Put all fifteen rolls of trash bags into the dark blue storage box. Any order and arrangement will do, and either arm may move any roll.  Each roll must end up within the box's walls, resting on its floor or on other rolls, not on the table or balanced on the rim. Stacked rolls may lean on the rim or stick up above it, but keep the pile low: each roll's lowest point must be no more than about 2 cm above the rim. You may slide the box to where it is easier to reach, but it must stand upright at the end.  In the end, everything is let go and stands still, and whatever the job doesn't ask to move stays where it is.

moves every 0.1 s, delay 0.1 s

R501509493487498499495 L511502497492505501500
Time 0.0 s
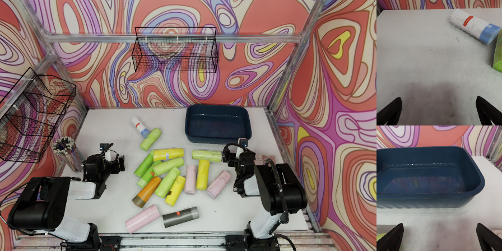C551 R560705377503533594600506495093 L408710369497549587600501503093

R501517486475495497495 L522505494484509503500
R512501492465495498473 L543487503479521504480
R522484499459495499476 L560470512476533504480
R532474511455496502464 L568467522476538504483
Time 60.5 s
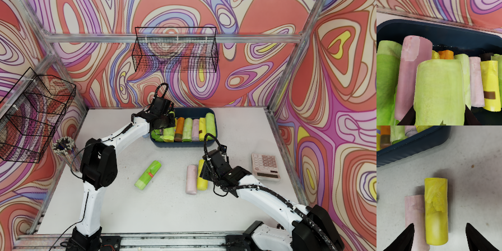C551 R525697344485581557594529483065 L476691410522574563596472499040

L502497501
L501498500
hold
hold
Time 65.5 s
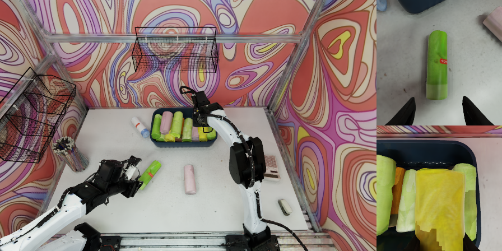C551 R518689407499584554600502499038 L444699336535576555585499447060

R494522532503499501490 L529497548508502495506
R493532536505499502490 L536500560509503494500
R497540523503499501490 L530514550508503495500
R498539513502499501490 L521522535507503496500
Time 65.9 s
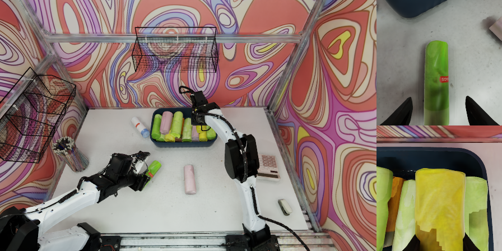C551 R517697415498583555600502500038 L451706345535577553584499445065

R500530504501499500490 L511521521507501496500
R501526501 L505524512504500497500
R501519499500500500490 L501521507503500498500
R502517496 L500518506502499499500
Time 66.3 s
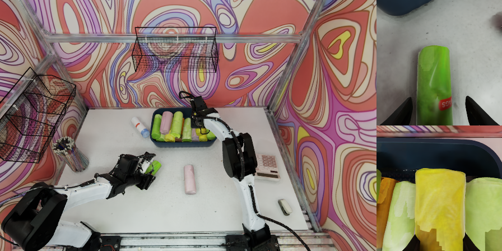C551 R516704417498582557600503500038 L454716349537576553583499444065

R503514494497501499519 L500510506502499499460
R504514492496501498519 L499505505501499500460
R505503482494501498517 L498504503500498501460
R505493472493502497500 L496507500498498502465
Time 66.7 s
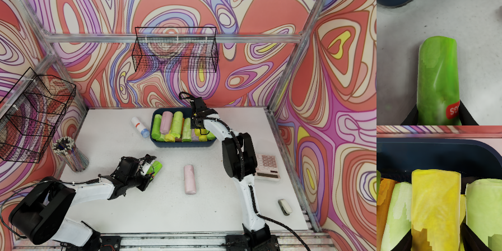C551 R516705417497582557600503501055 L454719349538576553582498443036

R506477456494503497500 L493494497495495502465
R507459444497505498500 L491481494492492503465
R500452431502505500507 L495458504493486501490
R493453427508504502507 L501439517495481498490
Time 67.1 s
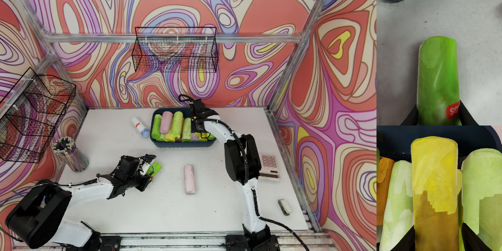C551 R517701406499585553600501499057 L453717348535579550584497445036

R491470418506503502509 L516436540497475495490
R490484416504503502506 L526443551496471493490
R493494415502504501508 L534460561495469491490
R496499412501504500505 L537473565495468491490
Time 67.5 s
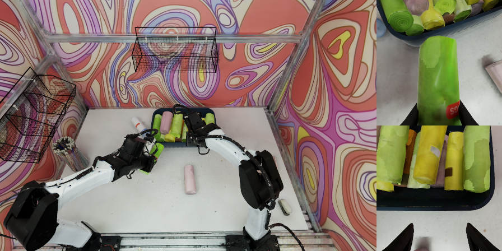C551 R512692378497584555600502502068 L461695362532577556592490462036

R497501412501504499500 L539482568496470490490
R498503411500503499500 L542484571498472489490
R498508418500503499500 L541489570500475490490
R498514424500503499500 L539494567501478491490
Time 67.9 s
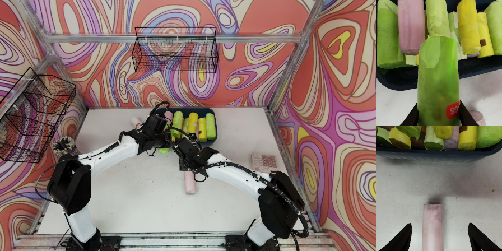C551 R504692346493584554600503507071 L479689387525576560597478488036

R502519445501504498500 L530501552501483494490
R505522462501504498500 L521505539501487496490
R510515483502506498500 L508505521500491498490
R511507495502506499500 L502502512501493499490
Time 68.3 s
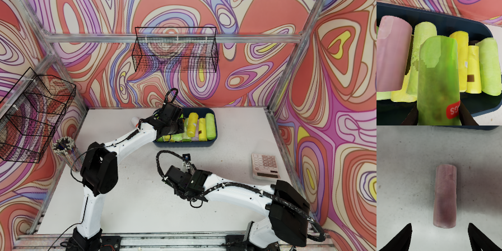C551 R501697331493585553599502510071 L488689400523574563596472497035

R510501500503505500500 L499499507501494500490
R509501499503503499500 L499498507502495500490
R509501499502502499500 L499497507502495500490
R510502499502502498500 L499498507502496500490
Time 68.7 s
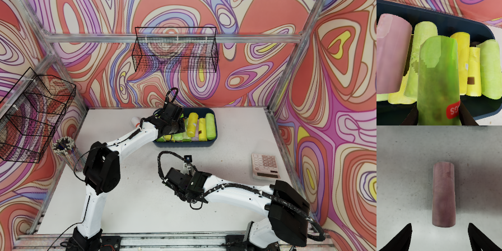C551 R501698331494584554600503507071 L488690401523575563596471500035

R508501499 L500499506502497501490
R506499499 L500500504
R503499499 L500501502
R502500499
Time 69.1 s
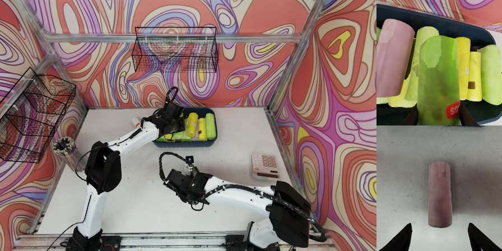C551 R503698330495583555600502505071 L488690402520574565596472502035

hold
R501501499
hold
R493503511500497502500 L502505505498500501490
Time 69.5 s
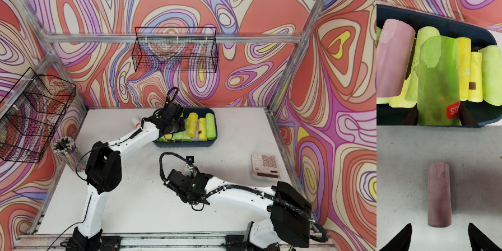C551 R503698330496583555600502505071 L487690402520574565596472502035

R484504523501495504500 L503510510495500503490
R484520536501496504500 L511514524496501502490
R486536543500497503500 L515519533496501502490
R489546533499497502500 L516523530498502500490
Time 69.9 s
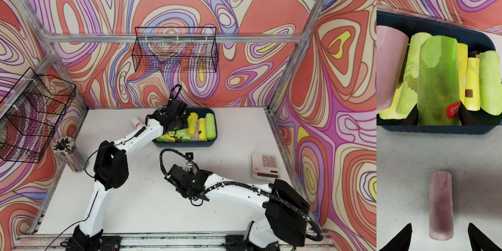C551 R503702339495582557600503505071 L493691410520573565596472502035

R490547520498497502500 L512526524500502499490
R489538509499497503500 L503526512500502499490
R489532505499497503500 L501519510502502497490
R491526503499497503500 L500514508502502497490
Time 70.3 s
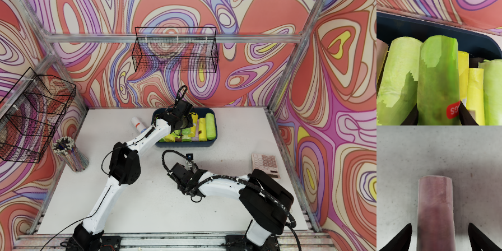C551 R503715342497583555600500504071 L497699416520573565596472502035

R493524502498498502500 L498514505
R495517501498498502460 L497509502500502499490
R495511501498499501460 L497509499
R498508499498499500460 L498506496498502501519
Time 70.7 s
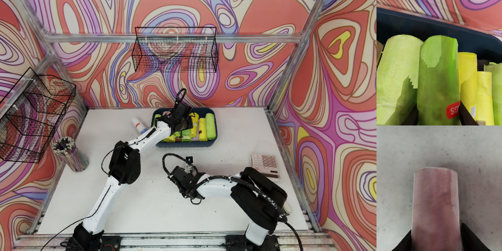C551 R503719342497583555600501505039 L496703417520572567596471502035

R500509498497499498462 L498506495497502501519
R504494497496498497463 L491498487495501502517
R507479495494498495463 L483491478492501504500
R507460507494497496490 L473470473492497504500
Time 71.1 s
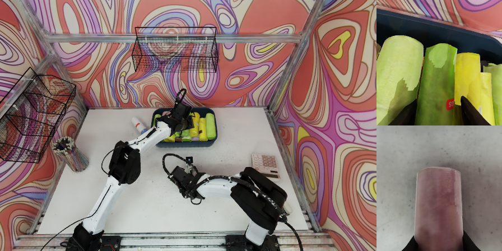C551 R504719342498584554600499505039 L496703417521571567596471502053

R503444520495495498490 L464450470492493503500
R502440543496496500490 L442445474494485500505
R505446556496496500490 L421448480496478498505
R507456565496497500490 L404468486496473498507
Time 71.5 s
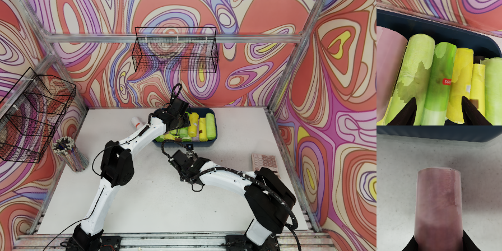C551 R505699354499584553600499504038 L486689409514576564595472512058

R507466569496497499490 L398484493496470497500
R506476573496497499490 L402502495496471498500
R505479578498498501490 L408511496497473497500
R505490578499498502490 L418516500498477497500
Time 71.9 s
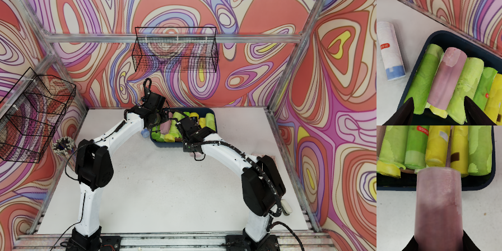C551 R509688376501584554600499500038 L458687408498578562588472538062

R505501575500498502490 L425518503499479497500
R502514557499497501490 L444515506500485497500
R499520542499497501490 L461515505500490498500
R496515523499496502490 L481508503501495499500
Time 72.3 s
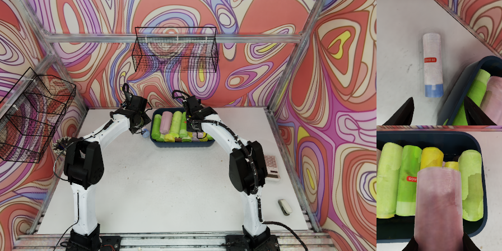C551 R513688399502584555600499497038 L435695410486580558578473557062

R494506514500496503490 L491507499
R493499510501497503490 L496508496
R492497510502497504490 L496509494
R493497509502497503490 L495508494
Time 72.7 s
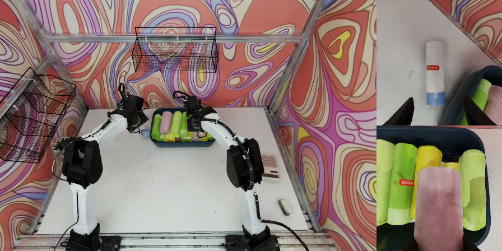C551 R513691401503585553600498498038 L433695412486579560576470558062

R494499509501497503490 L495508494497500500500
R493499508501498503490 L496506494
R495500507501498502490 L497502497
R498501504 L497500498
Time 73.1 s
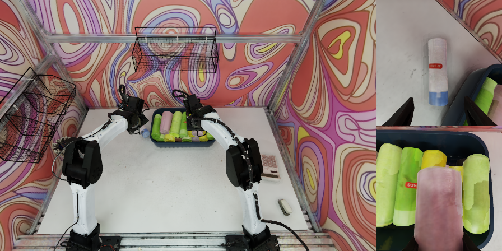C551 R511690402500584554600500500038 L433697410485580558576472558062

R500501503 L498499499
R501500502 L498499498
hold
L501499498
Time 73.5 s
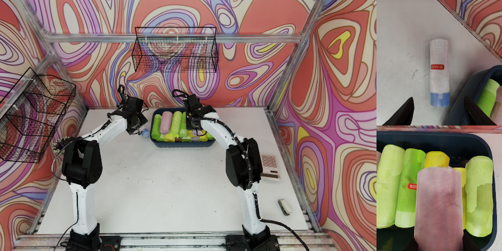C551 R511690403498584554600501501038 L432697410485580558576472559062

L502497499
L502496500
L501496500
L501496500
